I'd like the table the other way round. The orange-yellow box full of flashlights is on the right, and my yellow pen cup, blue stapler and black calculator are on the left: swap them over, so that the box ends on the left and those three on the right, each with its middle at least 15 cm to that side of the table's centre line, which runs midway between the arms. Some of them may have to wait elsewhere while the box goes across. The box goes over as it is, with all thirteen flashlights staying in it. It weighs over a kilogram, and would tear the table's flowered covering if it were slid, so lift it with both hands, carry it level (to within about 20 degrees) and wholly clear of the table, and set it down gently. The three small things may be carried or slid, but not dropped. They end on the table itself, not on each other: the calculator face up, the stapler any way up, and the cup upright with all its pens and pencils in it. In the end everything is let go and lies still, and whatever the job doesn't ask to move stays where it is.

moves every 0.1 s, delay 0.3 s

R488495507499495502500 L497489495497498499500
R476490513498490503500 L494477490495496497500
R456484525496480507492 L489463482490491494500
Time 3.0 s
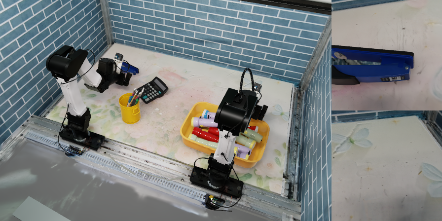C545 R600716480552536578584498445094 L443725541529541587593508465094

R443475535495473509492 L485456478485487492500
R431478542492467514487 L480466471478481491492
R423488541488463518491 L477483464470477491492
R417499538483460523485 L474499454464472492489
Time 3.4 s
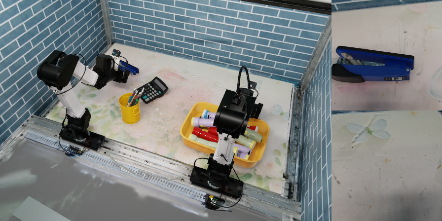C545 R590714486538542583591500458087 L441713538527542587595502469094

R414507535480459526489 L471505447461468492493
R412512533478459528485 L470503435462463495488
R410511530478459530490 L468500425464458498491
R410510528479460531486 L472504415472462505487
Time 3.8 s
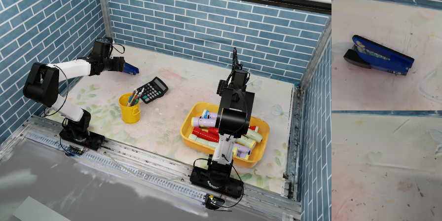C545 R570708500503551586599512489071 L438703530518556581598486487083

R410508526479462531490 L472508410479467512491
R412508524480465529488 L475513417489479516490
R414508522482467527493 L476508430498487517494
R427506516485473522494 L481503446507497514493
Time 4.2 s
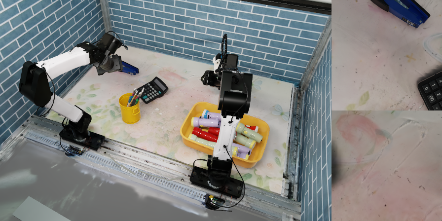C545 R542712516452560564587543525050 L438702505501580560596482522067

R439505510487478518500 L487502456512505512495
R463501500490486512500 L492503463515511509494
R481497496494492508500 L497502467516516506500
R492496492496495505500 L499500475516515504500
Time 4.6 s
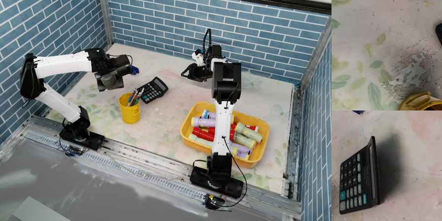C545 R518716526425555538566564539041 L440705483495581559598493518058

R495496495498497504500 L500499482515514502500
R496496497499497503500 L496496495512506502500
R497495498499497503500 L492494504510501503500
R497496499499498502500 L490493509508499504500
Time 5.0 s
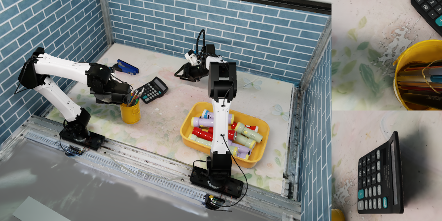C545 R514716526421553532561569539041 L444708471507576565600494496055

R498498500 L489493509507499505500
R499503499 L489494509507499505500
R500505499 L489494509507500505500
R500503500 L490495507506500505500
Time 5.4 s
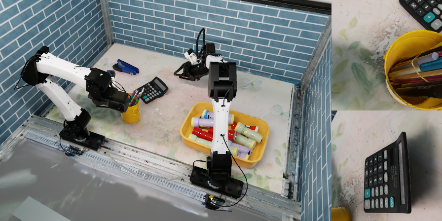C545 R513714526419551530559570540041 L445708469511573567599492492055

L492497505504500504500
L495498503502500503500
L497500502
hold
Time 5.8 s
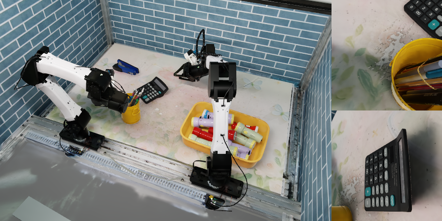C545 R513715525419551529559571539041 L443706471508570571600495493055

hold
hold
hold
R491510508 L503503509498501500500
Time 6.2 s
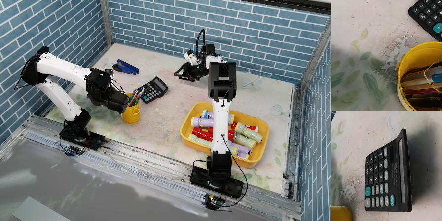C545 R513715525419551529559571539041 L442706471507569572600497493055

R481521515501501499500 L505506519497501500500
R469534524501504500500 L508509529498506499500
R460543529500506499500 L515510532500513498500
R459542523501505499500 L519522526501512498500
R462539516502504499500 L524532520501507498500
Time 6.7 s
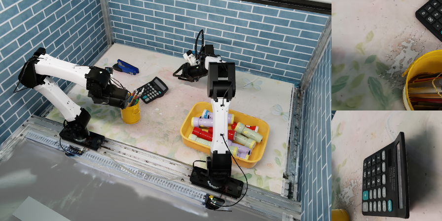C545 R509720528419551529558571539041 L440708477503570571600498497055

R473526508503502499500 L526533512500504497500
R481519502504501499500 L525528509499501495500
R491513500502502499500 L528515505499501491500
R497511501 L528513500497502493500
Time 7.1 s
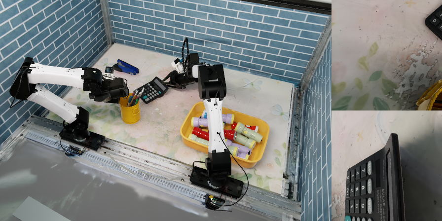C545 R495733531419551528558572539041 L439717485502569573600504493055

R500509502500503499500 L525506498498502493500
R501509501 L519503498497502494500
R501509500 L514500498497501494500
R501510499 L512500497497501494500
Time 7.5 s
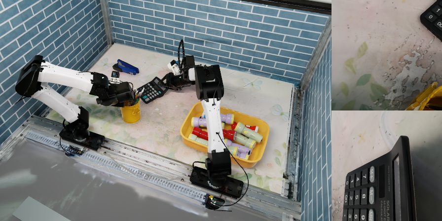C545 R493734531418550528557571541041 L444722487503568573600503493055

R501509499 L512500497497501494500
R500506500 L511500497497501495485
R499503500 L510500497498501495485
L508499498498501496491
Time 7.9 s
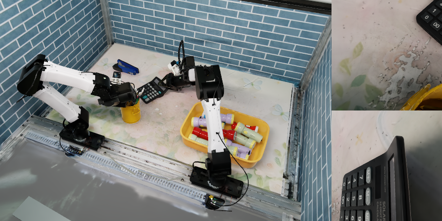C545 R493735531419550529558571539041 L445722487503568573600502493055

L505498499
L503499499
L502498500
R500500500500500500460 L501498500501500500460
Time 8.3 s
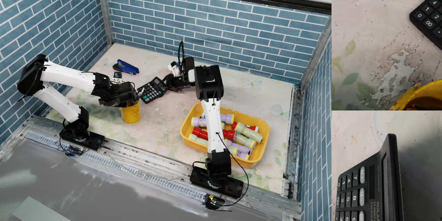C545 R493737531419551530559571539041 L447723486507570571600498493041

R500501500500500500460 L500499501501500500460
R500500500500500500482 L499499501501500500481
R502502500500500498492 L497500501501499501493
R502502500500500498492 L497499501501499501493
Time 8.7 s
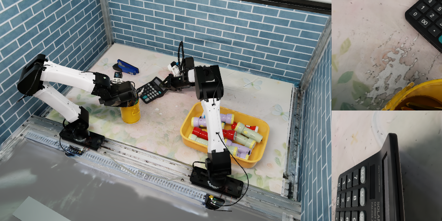C545 R492736531418549529557572539009 L448722486508570571600496492008

R502502500500500498492 L497499501501499501493
R502488500 L497490501
R503475500 L498481501
R505455500 L501469504
R507437500501501497492 L506460508502499498493
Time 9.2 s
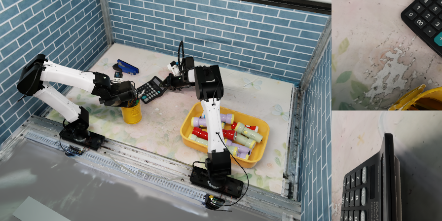C545 R492735531418549529557572539009 L448722486508570571600497492008

R524432500502506498492 L512465517502498497493
R540431501505510499493 L513475525502498498493
R550444501505513500494 L510488520
R558461502504515501494 L510492512
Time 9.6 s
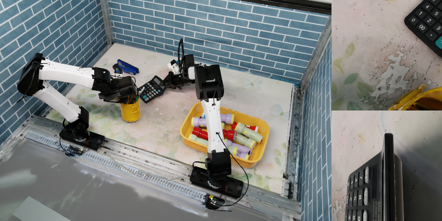C545 R493731530420553527560572535008 L449714487507571570600498492008

R540472503504511501494 L511491505503502496493
R519474503505506502494 L511490504503501494493
R503468505507501502494 L511490504503500494493
R495463505509499503494 L510490504503500494493
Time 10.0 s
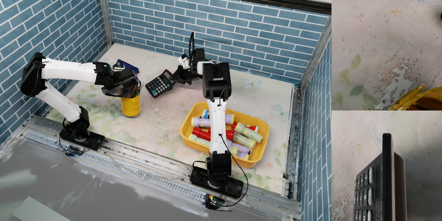C545 R510725530426556538566571524008 L448713491503572570600502494008

R496462505509499503494 L509490504503499495493
R497462505509499503494 L507492503502499496493
R498465504508499503494 L504495502502499497493
R498471503507499502494 L501498502
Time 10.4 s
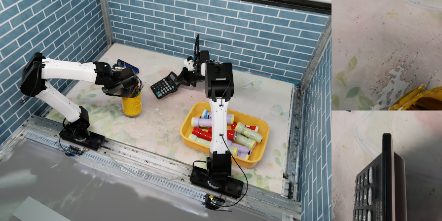C545 R512726530427556539567571522008 L450712492504571570600500493008

R498483502504499502494
R498495501 L498500501
R499502500 L497500501
R499503500 L497500501
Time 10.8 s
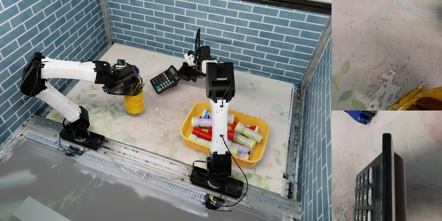C545 R511716531427552544566570528008 L452711492507570571600497493008

R499504500 L498501501
R500504501 L498501500
R500504501 L498501500
R500504501 L498501500
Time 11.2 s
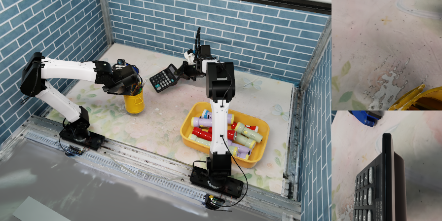C545 R511716531426551543565571528008 L452710492507570571600497493008

R500505500 L499502500
R500506500 L499502500
R500505499 L499502500
R514501505496503500494 L499502500
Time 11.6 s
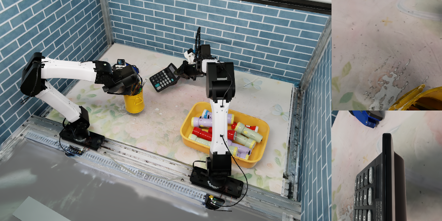C545 R511715531426551543565570529008 L452710493507569572600497494008

R528497510494507500494 L499502500
R549490517489513500494 L499502500
R567489519485519500494 L499501499
R584491518479524501494 L507501512
R591498514474527502494 L516500525
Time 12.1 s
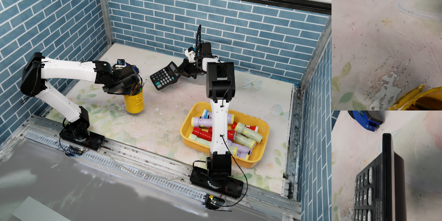C545 R515712534427551545566571526008 L451710492507569572600497494008

R593507506473530502494 L534500540500503501493
R593515498473531503494 L553496546499509499493
R592521488477532503494 L577490541499518495493
R592519486484533503494 L591487534500525493493
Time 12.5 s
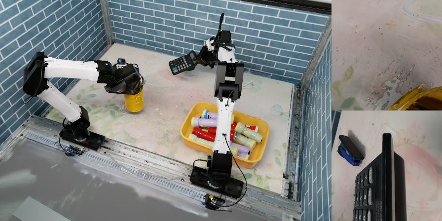C545 R543702545438555557567575501008 L452713498500570572600502498008

R593521482493533501494 L598487526500529493493
R593519480502534498494 L600488521500531494493
R591516478513533493494 L600488519500531494493
R591508483523532488494 L601488517500531494493
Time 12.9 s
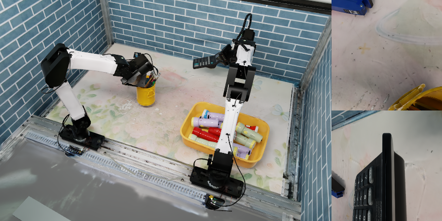C545 R573709543454563563558575467008 L472713511509571570599502484008

R587507487527529486494 L601487516500530494493
R584509489527526485494 L600487515499529494493
R567509494523520486494 L599487513499528494493
R551509498519515487494 L598488512499528494493
